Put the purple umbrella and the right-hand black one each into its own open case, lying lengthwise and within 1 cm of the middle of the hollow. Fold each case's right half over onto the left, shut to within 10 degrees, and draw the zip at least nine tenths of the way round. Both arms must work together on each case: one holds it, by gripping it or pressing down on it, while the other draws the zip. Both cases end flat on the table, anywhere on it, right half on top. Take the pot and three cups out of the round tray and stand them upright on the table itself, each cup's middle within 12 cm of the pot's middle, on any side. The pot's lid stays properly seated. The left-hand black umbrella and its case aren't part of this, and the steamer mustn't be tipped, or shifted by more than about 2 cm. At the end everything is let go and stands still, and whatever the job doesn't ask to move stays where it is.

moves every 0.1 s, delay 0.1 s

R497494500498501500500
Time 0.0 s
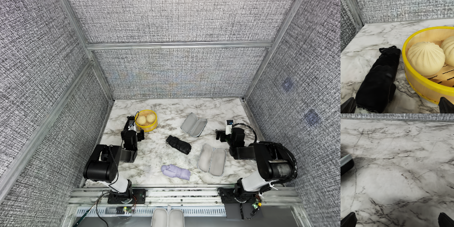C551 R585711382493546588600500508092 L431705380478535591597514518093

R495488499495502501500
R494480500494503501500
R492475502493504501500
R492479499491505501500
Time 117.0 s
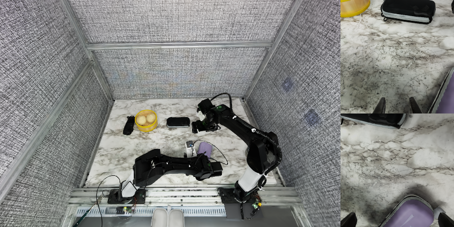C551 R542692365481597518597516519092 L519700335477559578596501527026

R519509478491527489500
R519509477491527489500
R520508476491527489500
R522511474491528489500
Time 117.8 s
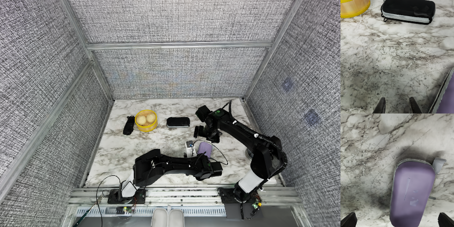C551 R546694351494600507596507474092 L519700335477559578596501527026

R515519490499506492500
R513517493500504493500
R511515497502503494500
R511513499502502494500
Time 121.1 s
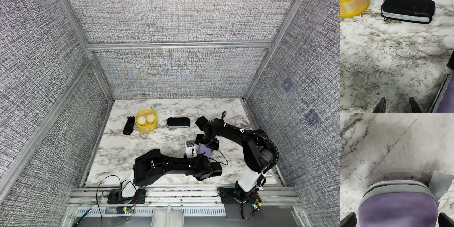C551 R551718351502600500594499466092 L519700335477559577596501527026

R498509499
R499511498
R499512498
R499511498
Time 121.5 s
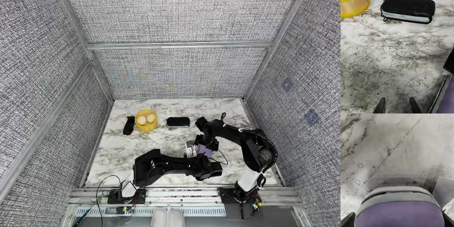C551 R551720351501600501594499466092 L519700335477559577596501527026

R499508498
R499505498
R499503497
R499502497
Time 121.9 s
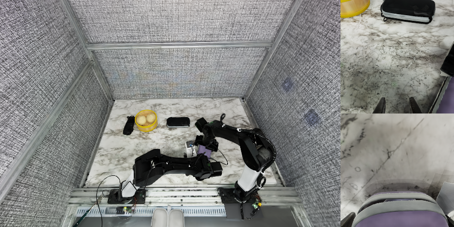C551 R551722351501600501594499466092 L519700335477559577596501527026

R500502496
R500502496
R500502497
R500501498
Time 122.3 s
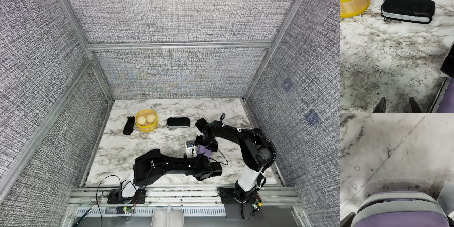C551 R551722351500600500594500466092 L519700335477559577596501527026

hold
hold
hold
hold
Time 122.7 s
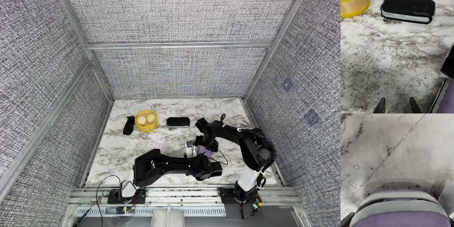C551 R551722350499600499594501466092 L519700335477559577596501527026

hold
R501500500500500500491
R501500500500500500491
R500500500500500500482
R499500500501500500482
R499500500501500500482
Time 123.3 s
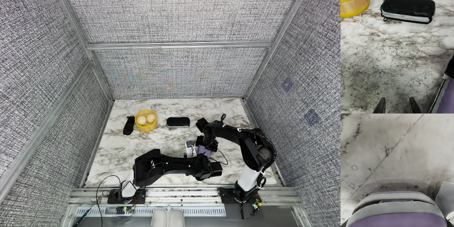C551 R551722350499600499594500466082 L519700335477559577596501527026

R499500500501500500491
R499500500501500500491
R494494505500508500491
R490488510500515500490
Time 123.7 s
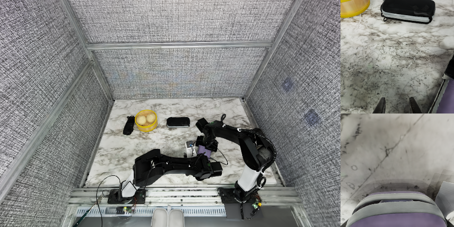C551 R551722350499600499594500466082 L519700335477559577596501527026

R485488515501522500490
R481488519501525500490
R480489518501526500490
R481491516500528500490
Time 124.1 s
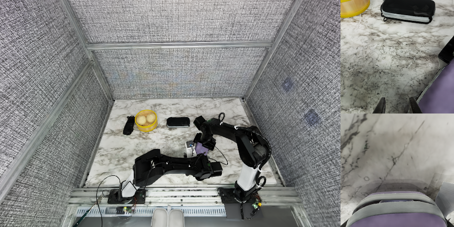C551 R547721355499600500585500447082 L519700335477559577596501527026

R482491515500528500490 L507508501
R481491514500528500490 L513515502
R481491515500528500490 L519522504
R480491515500529500490 L525529505
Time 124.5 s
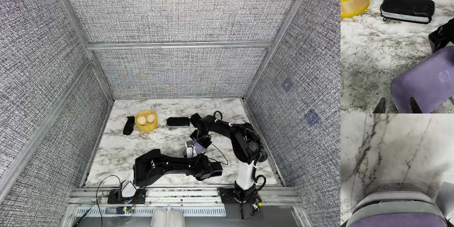C551 R542722360499600499568500427082 L521701335478559578596501527026

R482495514500527500490 L524531505
R484499512500524500490 L522528504
R487501509500521500490 L519523503
R490500507500515500490 L514517503
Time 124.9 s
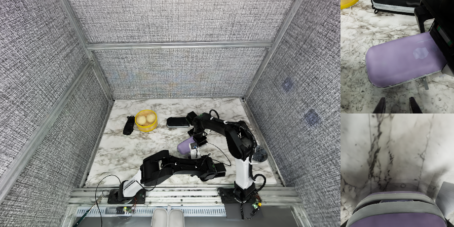C551 R538722364499600499550499413082 L527708336477559577596501527026

R492500506501510500490 L512516503
R493500506502506500490 L511516502
R494500506502504500490 L512517502
R494500506 L511518502
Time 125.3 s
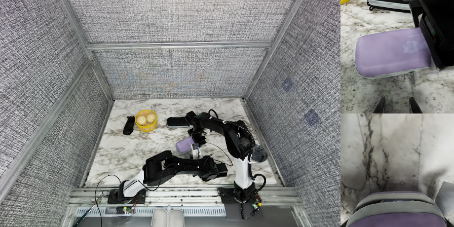C551 R537722364499600498543498410082 L529710337478559578596500527026

R494500506 L510518502
R495500505 L511517502
R496500504 L509516502
R498500503 L507514501
